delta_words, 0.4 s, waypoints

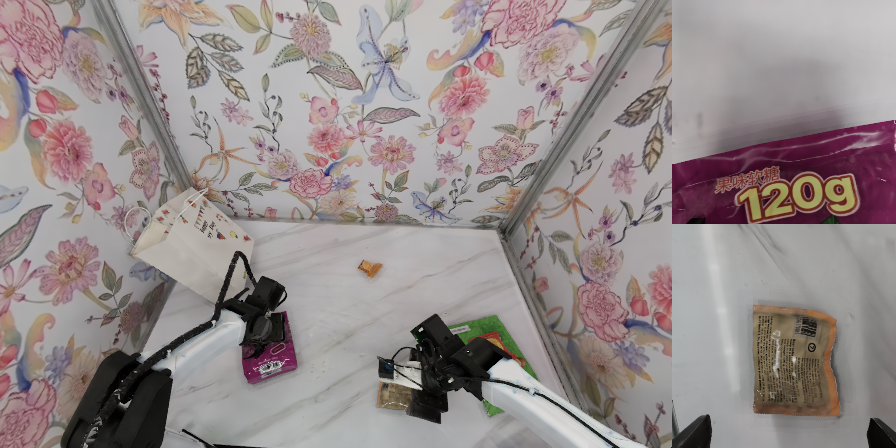R 176 756 201, -29 95 4, 17 1 98, 88. L -185 789 351, -5 95 32, 99 1 12, 66. Camera 834, 0 72 69, 100 0 0

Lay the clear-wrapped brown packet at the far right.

R left 22 down 42 away 8 ccw 2 tipleft 1 open 1 L right 1 up 24 near 1 tipaway 0 open 13
